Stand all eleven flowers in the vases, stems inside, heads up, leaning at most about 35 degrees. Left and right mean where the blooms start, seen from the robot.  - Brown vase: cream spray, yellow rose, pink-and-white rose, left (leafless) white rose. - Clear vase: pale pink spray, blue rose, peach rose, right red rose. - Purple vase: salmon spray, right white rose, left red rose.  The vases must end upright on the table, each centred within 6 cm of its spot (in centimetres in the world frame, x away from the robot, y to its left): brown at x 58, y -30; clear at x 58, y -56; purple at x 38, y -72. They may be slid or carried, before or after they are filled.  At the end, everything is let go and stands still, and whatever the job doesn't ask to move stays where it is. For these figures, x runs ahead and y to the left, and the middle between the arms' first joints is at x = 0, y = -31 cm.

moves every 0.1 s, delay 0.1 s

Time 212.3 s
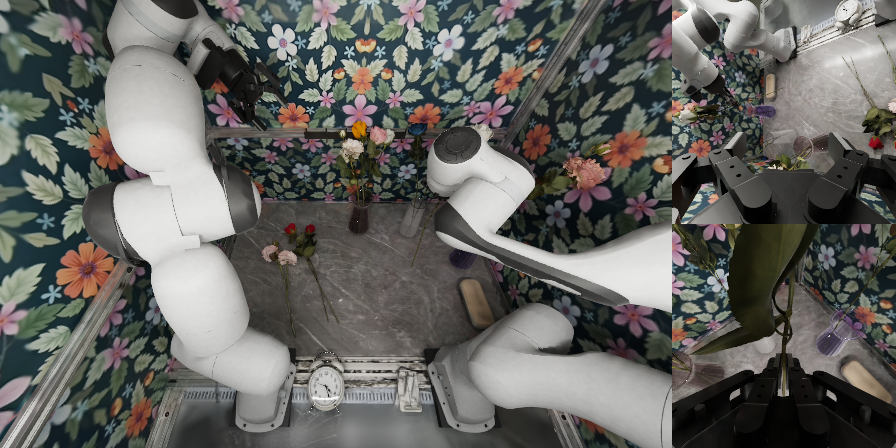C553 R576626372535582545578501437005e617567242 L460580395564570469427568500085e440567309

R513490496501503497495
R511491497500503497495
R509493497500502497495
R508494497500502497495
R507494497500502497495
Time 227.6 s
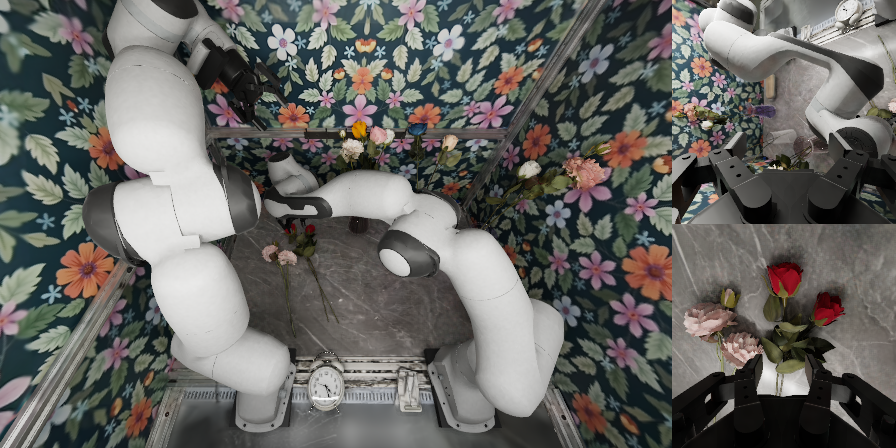C553 R456696394505600493584500554046e541602322 L460580395564570469427568500085e440567309

R502499500
R502499499
R502499499
R502499499
R502499499
R502499499
R502499499
R502499499
R502499499
R502499499
R502499499
R501499499
R501499498
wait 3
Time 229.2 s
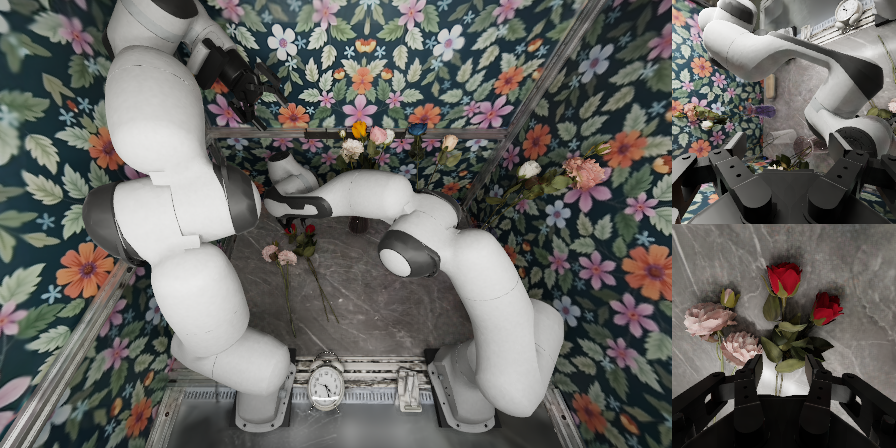C553 R457696394505600493584500554046e541601322 L460580395564570469427568500085e440567309

hold
hold
hold
R500516500499500499480
R500531499498500499480
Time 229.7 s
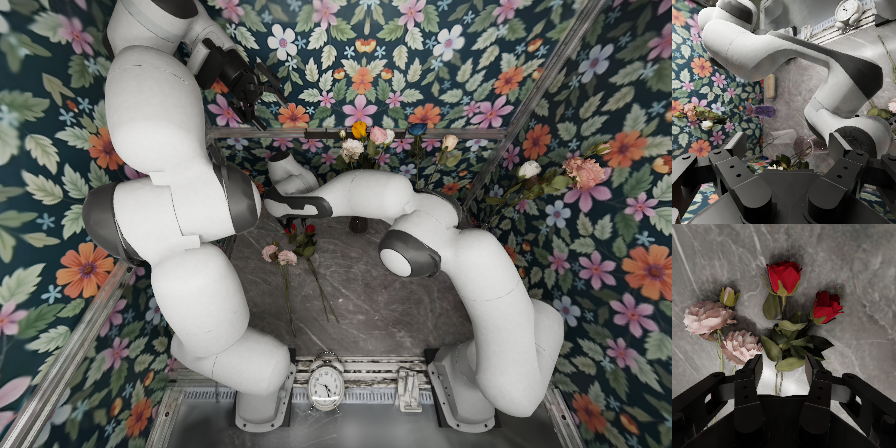C553 R457696393505600493584500554044e541601322 L460580395564570469427568500085e440567309

R499535499498500499484
R497544501498500499493
R495549503499500499500
R492544505
R490542507
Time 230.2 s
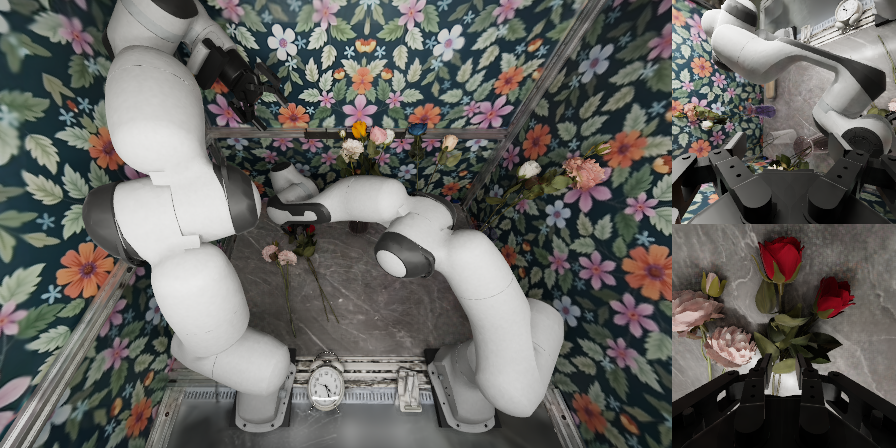C553 R460707390509599488584499554026e540605323 L460580395564570469427568500085e440567309

R489537508501500501500
R489532508
R488524509
R488521510502500502500
R488519510502500503500
